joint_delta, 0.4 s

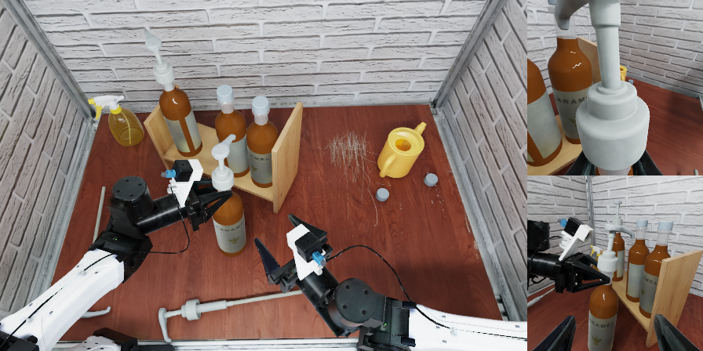R joints 76 53 27 28 39 -2, 188 -33 299, 82 58 2, 58 -82 0, 70. L joints -18 71 36 24 44 1, 306 77 254, 45 -89 -13, -88 -46 11, 29. Camera -49 -22 892, 52 2 -86, -2 -100 -3

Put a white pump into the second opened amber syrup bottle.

R498499505492496503501 L505476523565500486471
